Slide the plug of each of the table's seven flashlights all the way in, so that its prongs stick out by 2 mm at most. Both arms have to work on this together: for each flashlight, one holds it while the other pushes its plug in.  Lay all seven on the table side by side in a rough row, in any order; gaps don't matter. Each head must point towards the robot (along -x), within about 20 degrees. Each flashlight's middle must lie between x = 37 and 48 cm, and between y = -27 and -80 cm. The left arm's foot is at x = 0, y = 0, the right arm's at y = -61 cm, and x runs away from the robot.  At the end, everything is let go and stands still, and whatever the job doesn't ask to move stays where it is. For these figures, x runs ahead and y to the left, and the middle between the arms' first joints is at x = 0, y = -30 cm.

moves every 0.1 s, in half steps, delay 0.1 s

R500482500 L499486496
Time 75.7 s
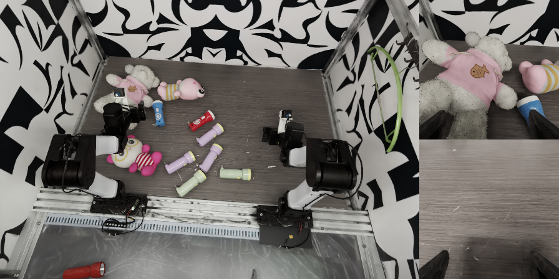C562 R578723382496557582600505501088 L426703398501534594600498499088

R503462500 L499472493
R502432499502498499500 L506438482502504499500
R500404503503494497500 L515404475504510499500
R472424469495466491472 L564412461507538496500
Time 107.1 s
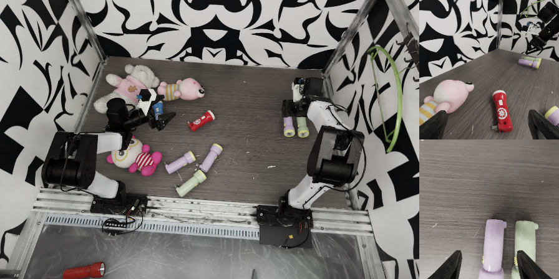C562 R586706394496585552599496513059 L469686383584509553554499416087

R313498477508366494500
R313492479513362494500
R313492482515360493500
R312492485516360495500
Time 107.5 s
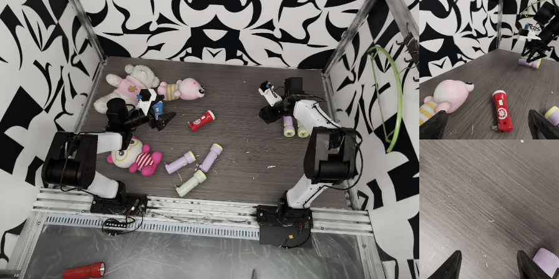C562 R559707391468585543571492570059 L469686383584509553554499416087

R314488484517358496500
R317490479515360496500
R321492470513360497500
R325496462512360496500
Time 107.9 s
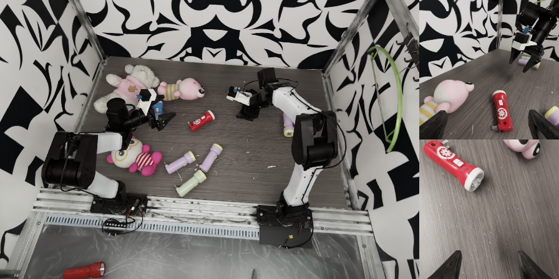C562 R530706394449584521511482598059 L469686383584509553554499416087

R344498454507370496500
R363500449503380495500
R409500445497410497500
R447502445492436496500
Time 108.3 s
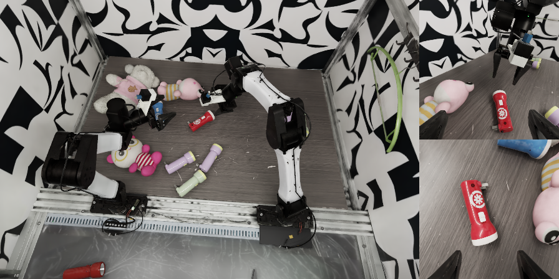C562 R505707395447585499455473585059 L469686383584509553554499416087

R483500444487462497500
R496496457487478500500
R499498464487486500500
R496496470488490502500
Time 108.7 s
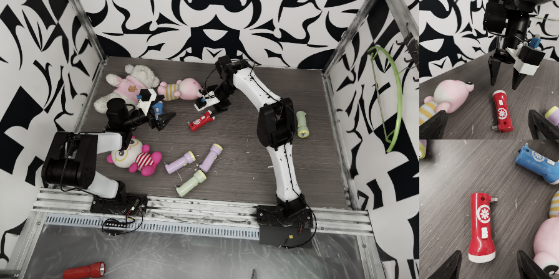C562 R504707391450586491444475579059 L469686383584509553554499416087

R493496475490492503500
R492498478490492503500
R492498481491494505500
R493498485494496502500
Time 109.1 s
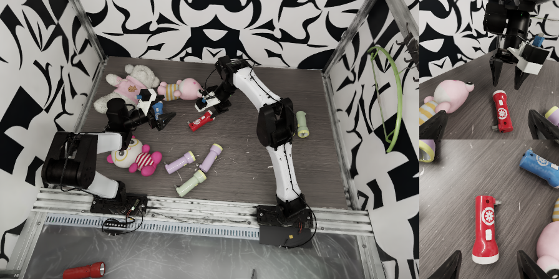C562 R503707390449585488442476578059 L469686383584509553554499416087

R496500488
R496500493
hold
hold
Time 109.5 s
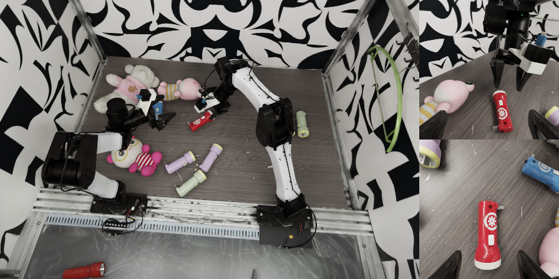C562 R502706388449585485441478577059 L469686383584509553554499416087

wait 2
R497512500
R490524498499502498500
R479550496
R469570500499502498500
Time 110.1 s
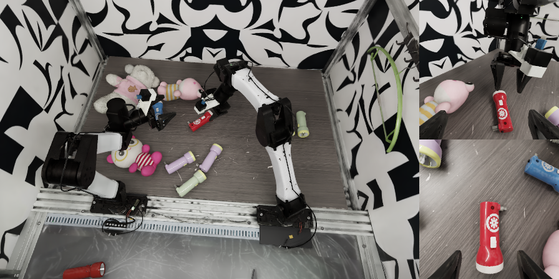C562 R502709387449585484440479577059 L469686383584509553554499416087

R466580502
R465582508499504498500
R473568511
R480550514
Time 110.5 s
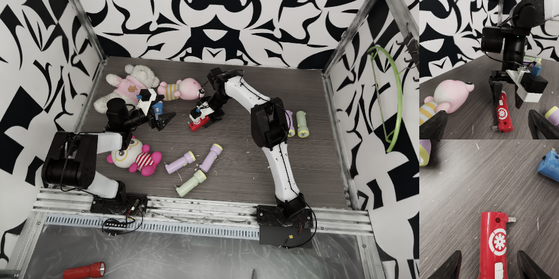C562 R497721385450585482439481577059 L469686383584509553554499416087

R489532512
R493520511
R496514508
R499514506
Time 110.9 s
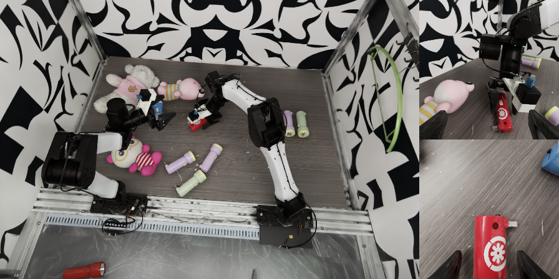C562 R495724386449584483440479577059 L469686383584509553554499416087

R500514503
R500514503
R501512502
R501508502
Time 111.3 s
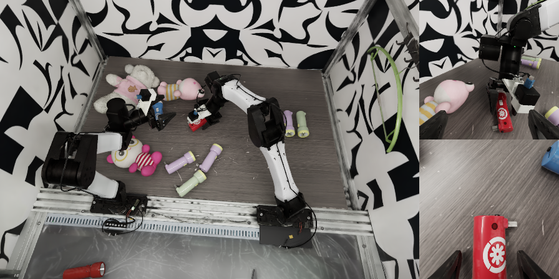C562 R495725386449584483441480578059 L469686383584509553554499416087

hold
hold
hold
R501502502500500497484
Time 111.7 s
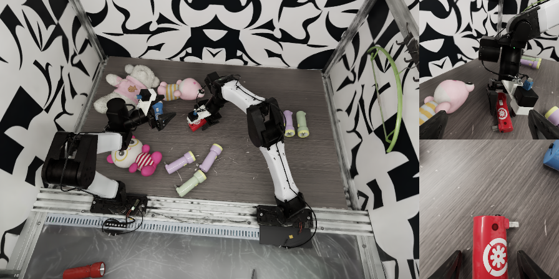C562 R495725386450585483441481579059 L469686383584509553554499416087

R501504502500500500484
R498504501500500500465
R498500501500500500473
R498500501500500500483
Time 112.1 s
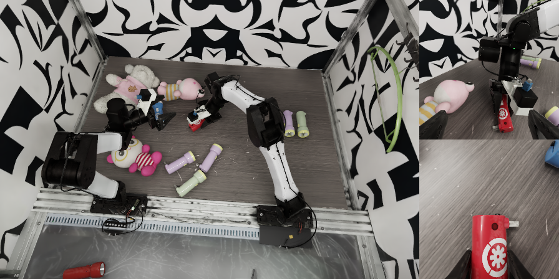C562 R495726386450585483441481579036 L469686383584509553554499416087

R498500501500500500482
R498500501500500500483
R502482499
R503462495
R511418488 L504500499
R516374482501502502490 L509500498
R543360470501516514490 L551510484497516500500
